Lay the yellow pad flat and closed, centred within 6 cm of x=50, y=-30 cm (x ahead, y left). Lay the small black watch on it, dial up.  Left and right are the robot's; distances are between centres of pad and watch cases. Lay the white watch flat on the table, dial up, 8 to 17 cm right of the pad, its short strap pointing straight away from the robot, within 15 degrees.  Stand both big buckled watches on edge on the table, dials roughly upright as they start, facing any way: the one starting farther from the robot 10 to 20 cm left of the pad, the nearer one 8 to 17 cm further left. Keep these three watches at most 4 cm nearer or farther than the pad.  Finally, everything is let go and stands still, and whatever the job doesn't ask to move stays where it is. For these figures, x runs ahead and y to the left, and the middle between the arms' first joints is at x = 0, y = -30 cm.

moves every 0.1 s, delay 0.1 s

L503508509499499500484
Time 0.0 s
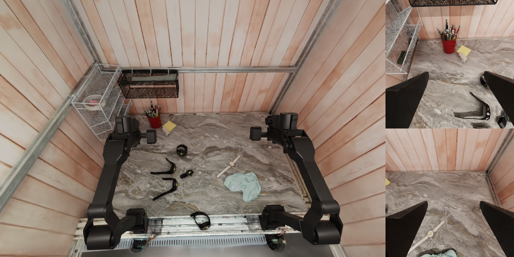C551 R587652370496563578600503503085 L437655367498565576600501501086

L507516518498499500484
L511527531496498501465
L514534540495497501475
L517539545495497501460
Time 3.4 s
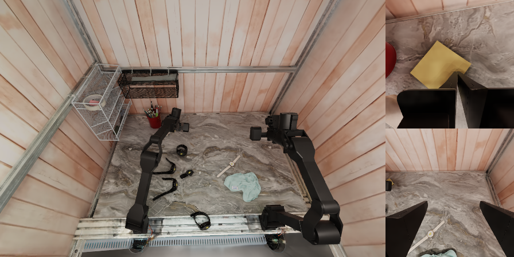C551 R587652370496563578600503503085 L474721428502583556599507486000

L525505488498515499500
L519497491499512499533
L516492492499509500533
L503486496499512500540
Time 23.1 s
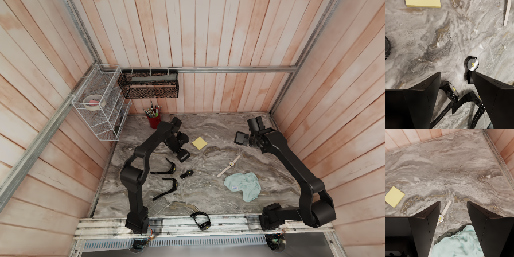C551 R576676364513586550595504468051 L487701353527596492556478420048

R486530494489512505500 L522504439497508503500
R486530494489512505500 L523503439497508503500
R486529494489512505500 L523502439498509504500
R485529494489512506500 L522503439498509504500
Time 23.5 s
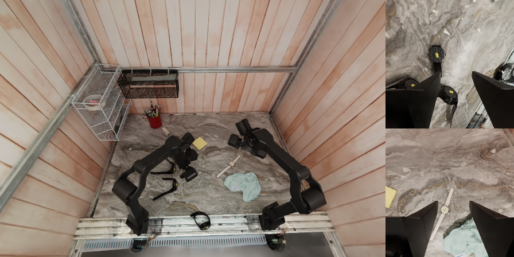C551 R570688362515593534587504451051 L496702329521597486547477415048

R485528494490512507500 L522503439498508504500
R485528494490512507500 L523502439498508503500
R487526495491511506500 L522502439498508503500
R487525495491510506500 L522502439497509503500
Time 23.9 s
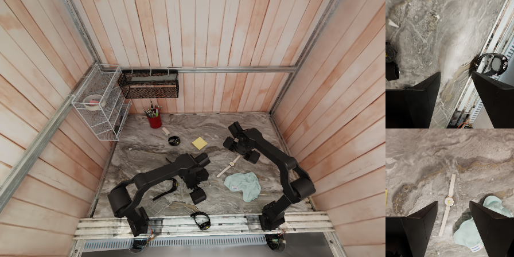C551 R565699359511598518577503437051 L505703304514597482538478410048

R490521496493508505500 L521502442497508503500
R491517497494507504500 L521501445498508503500
R493513498496505503500 L516501458499506503500
R495510498497504502500 L511500469499504502500
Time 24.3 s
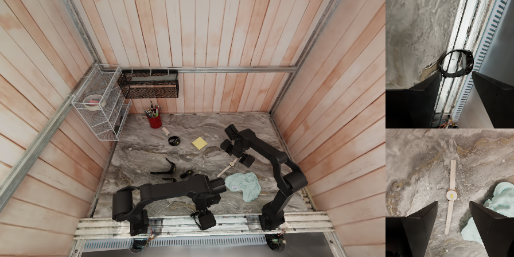C551 R561706358507599509570501429051 L513703283508597478529477407048

R498505499 L505500486
L502500495
hold
hold
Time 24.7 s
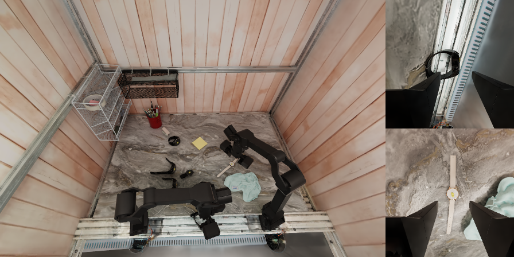C551 R561707358507599507569501428051 L514703279507597478528477407048

hold
R500512501 L500511497
R499524501 L501521494500502499500
R500531500 L500529492
R500532501 L501529492500502500500
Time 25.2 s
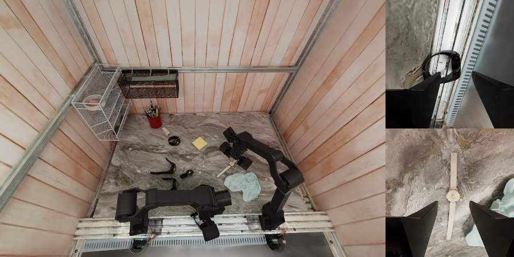C551 R561715358507599507569501428051 L514710277507597478526477406048

R499525501 L501523494
R500519500 L501518495
R501509501500500500460 L500509498500500501460
R500503500500500500460 L500503499500500501460
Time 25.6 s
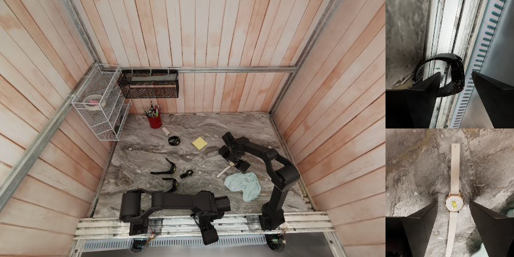C551 R561723358507599507569500428035 L515717275506597477525477406033

R500500500500500500465 L500500500500500500468
R500501500500500500475 L499501500500500500486
R500500500500500500475 L499501500500500500486
R500500500500500500475 L500500500500500500486
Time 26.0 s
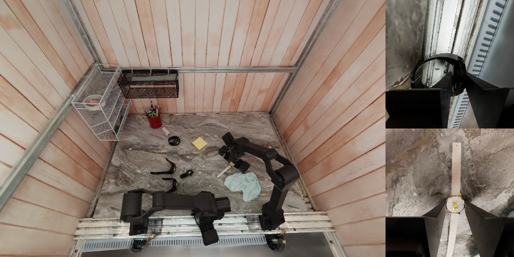C551 R561723358507600507569501428026 L515717275506597477525477406014

R501485500 L500493500
R501471500 L499486500
R500464500 L500484500
R500467499 L500485500
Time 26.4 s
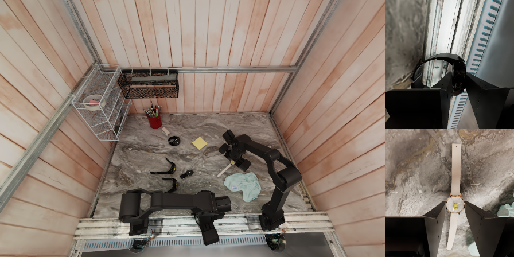C551 R561714358507600507569500428026 L514713275506597477525477406014

R500481500 L500491501
R500493500 L500497500
hold
hold
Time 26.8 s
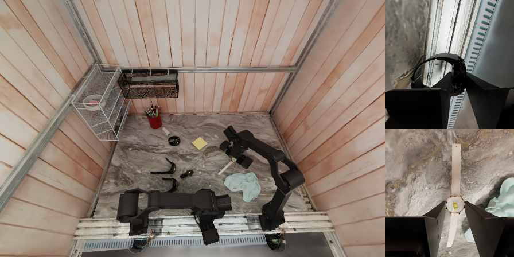C551 R561709358507599507569501428026 L515711275506597477525477406014

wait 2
R498501504500497500490 L495492509500497500490
R496501507500495500490 L490485517500495500490
R494501512500492500490 L483477531500490500490
R493501516501491500490 L476474539500488500490
R491502520500488500490 L472478546500486500490
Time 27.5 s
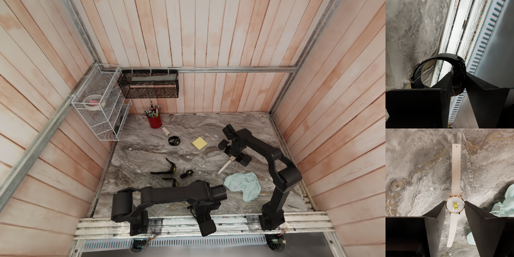C551 R559710362506599508576501435026 L508703286509597478537477410014

R489502523500486500490 L471484548500485500490
R488501527501484500490 L469493551500483500490
R488503527500483499490 L468498553500483500490
R488502528500483499490 L468500554500483500490
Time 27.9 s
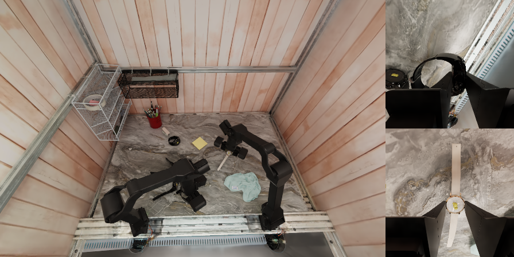C551 R554711373504599510588501452026 L496699307513597481556476421014

R488502527500483499490 L468499554501484500490
R488502527501484500490 L468499554501484500490
R488502527501484500490 L468500554500483500490
R487502526500483499490 L467500554500483500490
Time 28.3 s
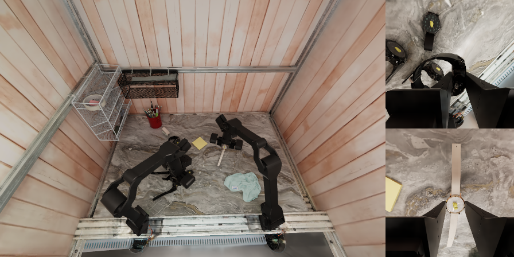C551 R549712384502599511596501474026 L483699328518597485573477436014

R488502526500483499490 L467500555500483500490
R489502523500485500490 L468500554500483500490
R491502521500488500490 L468499554500483500490
R493504514500491500490 L468499554501483500490
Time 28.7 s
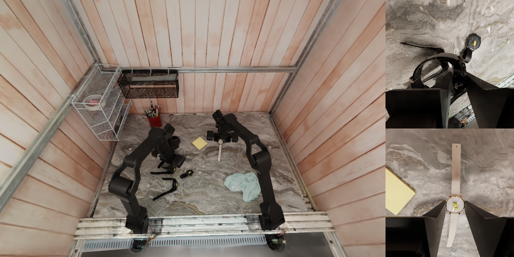C551 R544713393499599511600501495026 L470699350521597489586477455014

R495504510500493499490 L467499554501483500490
R497506506500496500490 L467499554500483499490
R498505504 L468499554500483499490
R499506502500498500490 L469505552500484500490
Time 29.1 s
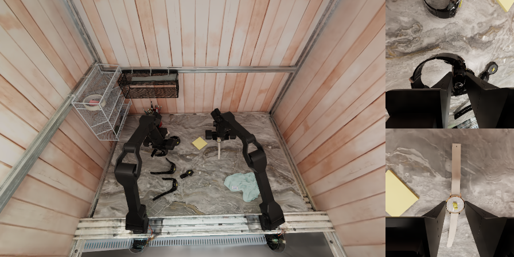C551 R543715396499599511600501501026 L457699372523597495594476477014

R499507502 L470511549500484500490
R499509501 L474522545500486500490
R499509500 L476529540500487500490
R499510500 L484528528500492500490
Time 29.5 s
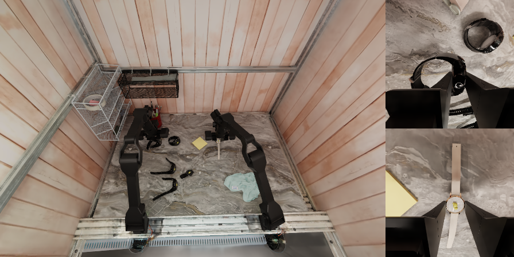C551 R543718396499599511600501502026 L446708390523597499597477496014

R500509501 L491523517500495500490
R500509500 L496518508
R501509500 L498517504
R500505500500500500520 L499510501500499500523
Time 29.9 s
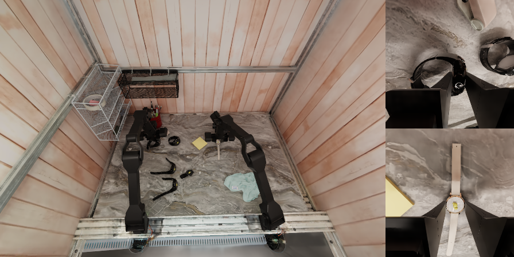C551 R543722396499599511600501502026 L444716394523597501597477501014

R500502499500500500520 L500504501500500500523
R499500500500500500519 L500500500500500500521
hold
hold
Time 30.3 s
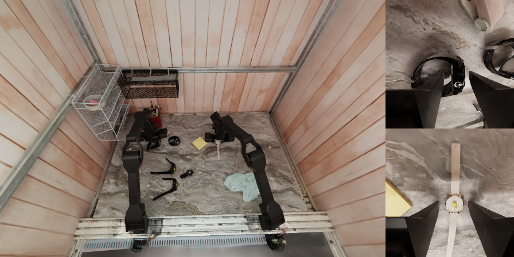C551 R543722397499599511600501502043 L444717395523597501597477501036

hold
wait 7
R500491499 L497488500
R501482498 L493475499
R505474496501500500506 L498469493502504500500
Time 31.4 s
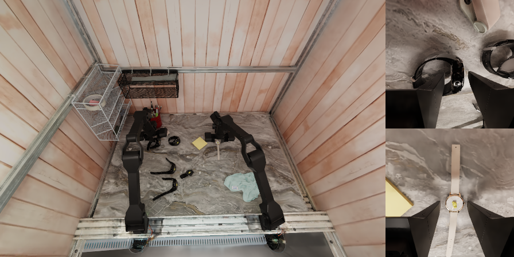C551 R543719396499599510600501502043 L442712395523597501597477501036

R509470495502500500506 L506471487503508500500
R522470489505500500523 L526483473507519501509
R533472484507500500519 L541493460510527501509
R539474481509500500527 L549500454512532501511
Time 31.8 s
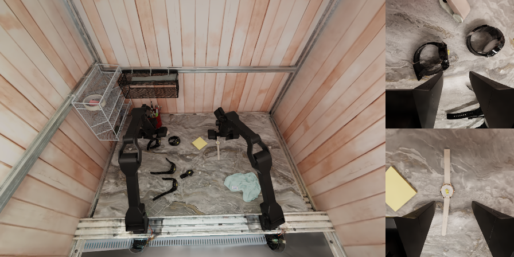C551 R550707392499599516600501502072 L451705385523597503595478476047

R540473480509500500515 L549499455512531501505
R541473480509500500509 L549498454512531501511
R541474480509499500500 L549498454512531501507
R541473480510499499500 L548500454512531501505
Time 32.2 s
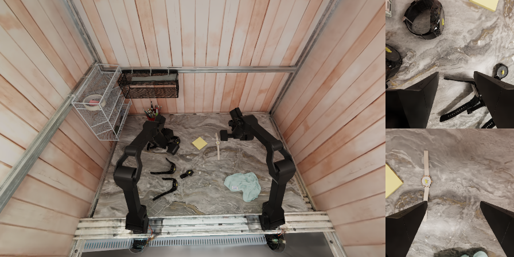C551 R567696384498596529600501502085 L470703366526596509575486436059

R541473480510500499500 L547502454512531500500
R537475481508500500500 L546507456511529499500
R533478483507500500500 L544511459511528497500
R525483487506500500500 L533512468508521497500
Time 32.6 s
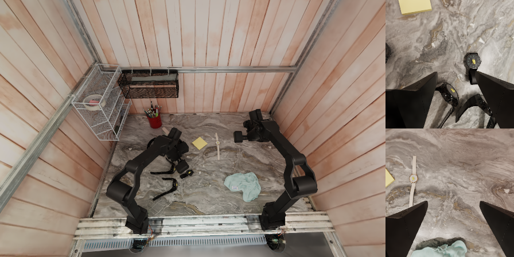C551 R582686377498592540600501502085 L489706349532594512542497410059

R517488491504500500500 L523510478505515498500
R508495495 L511505490502507499500
R503498498 L504502496
hold
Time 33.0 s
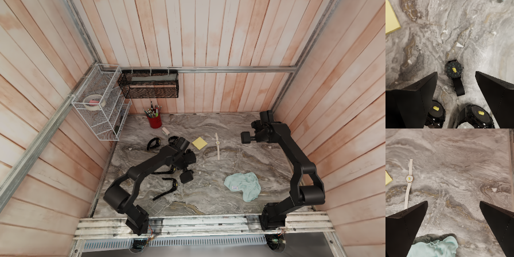C551 R586683375498590543600501502085 L495708343535593512530501405059

hold
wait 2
L501511501
L503523502500498500500
L504530502500497500500
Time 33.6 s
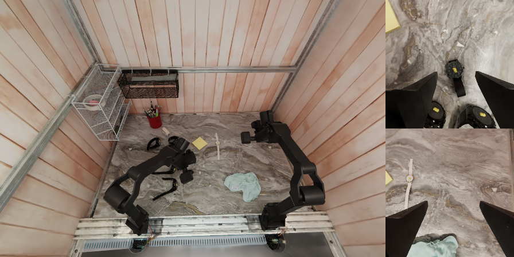C551 R586683375498590543600501502085 L495712343536593512530501405059

L503531502500496500500
L502525502
L502519500
L502509501500500500460
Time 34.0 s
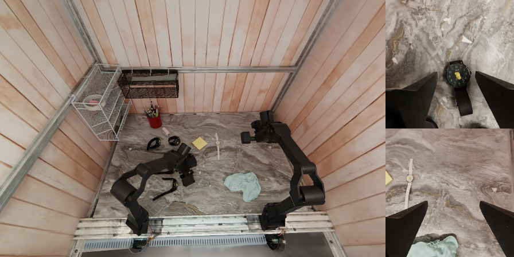C551 R586683375498590543600501502085 L496722344535593514534501406059

L501503500500500500460
L500500499500500500460
L500500500500500500466
L500501500500500500467
